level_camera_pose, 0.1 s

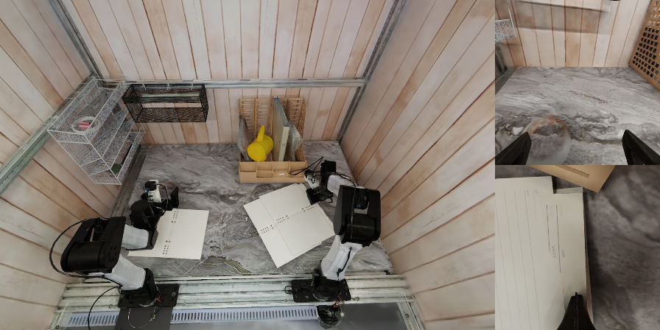R 291 860 507, -9 96 27, 94 0 33, 0. L -359 770 502, 8 18 98, 100 -7 -7, 93. Camera 879, -1 77 64, 100 1 0
R573715377491596527594500533000 L410693375508518598600493493093

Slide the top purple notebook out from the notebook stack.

R569716373491596526594500533000
